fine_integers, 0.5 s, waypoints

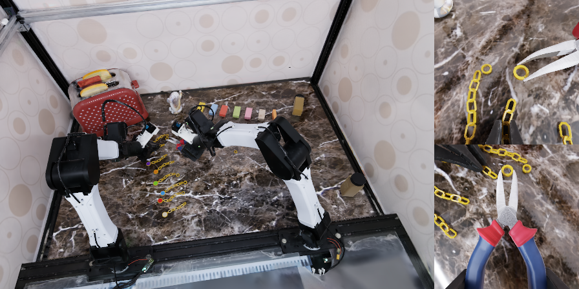R 380 68 44, 36 47 -81, 82 -57 3, 65. L 425 208 13, 46 -62 -64, -81 -59 -1, 8. Camera -178 -2 859, 57 -4 -82, -11 -99 -2
37990,6836,4422,-24414,-12924,-8161,6473,42515,20771,1324,22675,-11579,10714,810

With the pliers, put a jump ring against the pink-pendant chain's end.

37582,7541,2002,-24550,-13176,-7206,2378,42501,20760,1325,22678,-11578,10707,460
